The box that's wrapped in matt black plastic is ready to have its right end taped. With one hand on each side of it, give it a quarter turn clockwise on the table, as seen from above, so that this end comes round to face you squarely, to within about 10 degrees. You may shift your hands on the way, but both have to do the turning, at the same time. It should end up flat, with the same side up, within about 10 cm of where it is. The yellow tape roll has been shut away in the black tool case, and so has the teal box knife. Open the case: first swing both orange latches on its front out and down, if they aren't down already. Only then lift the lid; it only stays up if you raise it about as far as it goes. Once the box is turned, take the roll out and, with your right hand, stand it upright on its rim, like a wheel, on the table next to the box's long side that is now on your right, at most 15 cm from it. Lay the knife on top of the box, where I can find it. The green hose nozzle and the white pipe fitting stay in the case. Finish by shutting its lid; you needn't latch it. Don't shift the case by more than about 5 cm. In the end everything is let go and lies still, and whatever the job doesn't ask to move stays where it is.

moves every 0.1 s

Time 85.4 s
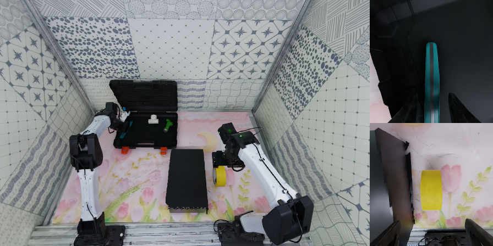C551 R545682338499599512600501503079 L407718418512591539596499472040

L499508502
L500509502
L500510502
L500509501
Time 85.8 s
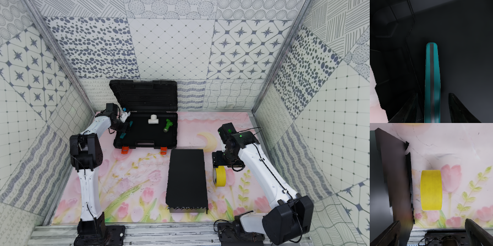C551 R545682338499599512600501503079 L407719418512591540596500472040

L500508501
L500507500
L500507500
L500507499
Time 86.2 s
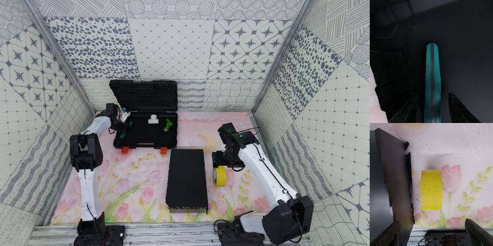C551 R545682338499599512600501503079 L407720418512591540596500472040

L500507499499501500470
L500506499499500500470
L500504499499501500484
L500504499499501500490
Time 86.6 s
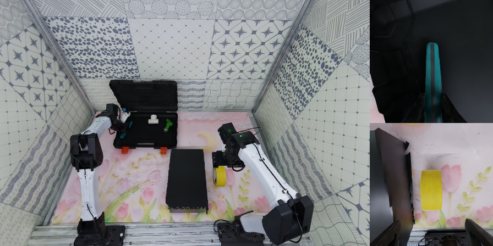C551 R545682338499599512600501503079 L407720418512591540596500472020

L500503499499500500490
L501503499499501500490
L501503499
L500503499
L500503499
L500503499
L501503499
L501503499
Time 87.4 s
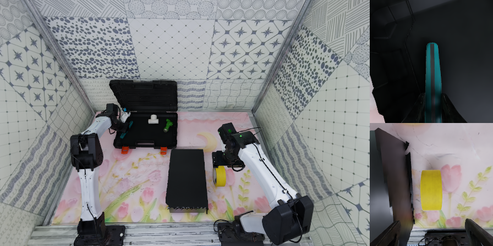C551 R545682338499599512600501503079 L408720418512591540596500471020

L500503499
L500503498
L500503498
L500484497
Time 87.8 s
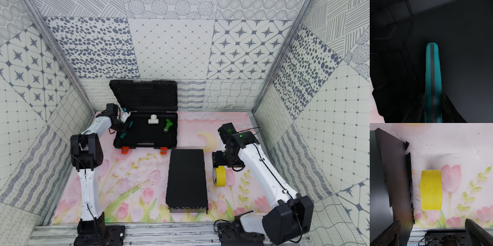C551 R545682338499599512600501503079 L408720419512591540596500470020

L499464495
L499446494
L499429495
L505418493504500500490
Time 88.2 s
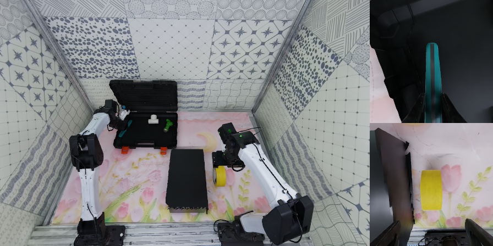C551 R545682338499599512600501503079 L408715417513593535596498470020

L512415486505500500490
L510432483503500500490
L519434480506500500490
L525434480509500501490
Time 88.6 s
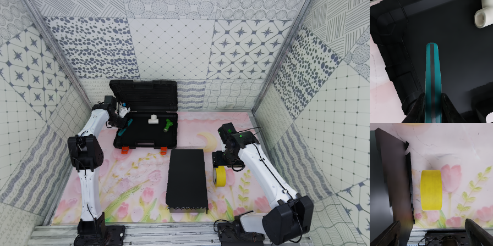C551 R545682338499599512600501503079 L411706412514594530595496468020

L530435475510500501490
L522440486511499501490
L521445487512498500490
L521451485512498500490
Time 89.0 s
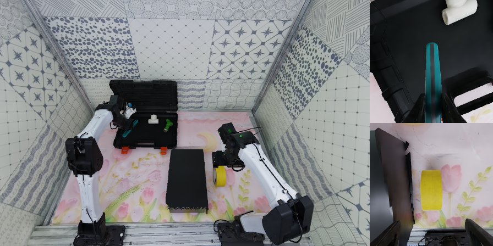C551 R545682338499599512600501503079 L422700404515594529593496464020

L525453478510498500490
L519451488512497500490
L523447490514498499490
L523449487513497499490
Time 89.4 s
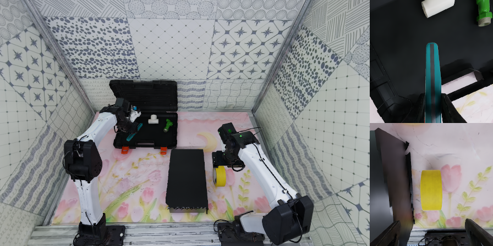C551 R545682338499599512600501503079 L430698397515595528593496462020

L526451480512497499490
L520453487512497499490
L522453486512497499490
L522454485512497499490
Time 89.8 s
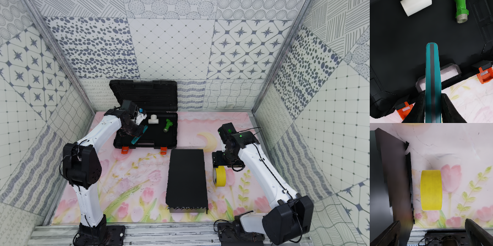C551 R545682338499599512600501503079 L438695391515595528592497460020

L526455478511497499490
L519456485512497498490
L521455485512497497490
L521456483512496497490
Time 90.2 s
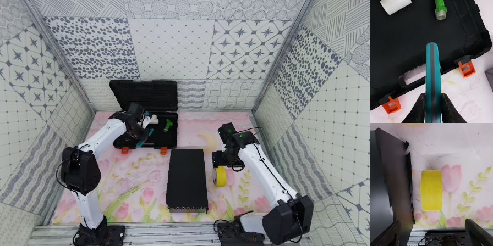C551 R545682338499599512600501503079 L448692383515595528591498458020

L525456479511496498490
L520457484511497497490
L521458483511497497490
L519460480510496497490
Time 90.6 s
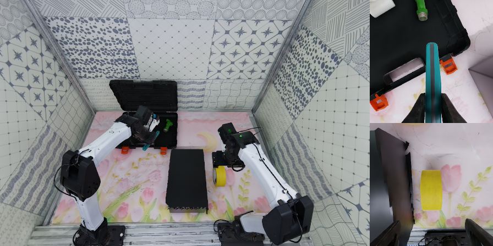C551 R545682338499599512600501503079 L457689378516594529589499455020

L522461475509496497490
L517461481509496497490
L518463479509497496490
L518465478508496496490
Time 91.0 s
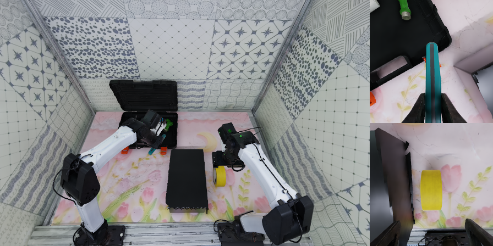C551 R545682338499599512600501503079 L466687370516594530589500454020

L522465474508496497490
L517465481509496496490
L517466480509496496490
L517467479509495495490
